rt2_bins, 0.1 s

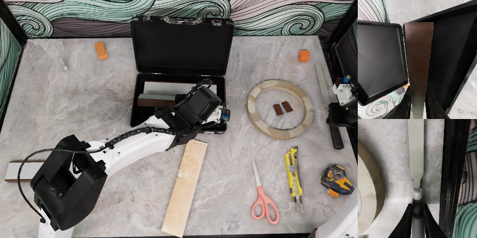R 404 -484 18, 21 -1 -98, -1 -100 1, 20. L 414 -17 104, 73 -3 -68, -68 5 -73, 22. Camera -1 7 840, 45 0 -89, 0 -100 0

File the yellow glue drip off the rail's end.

0 128 128 128 128 128 128 255 128 128 127 128 128 128 255
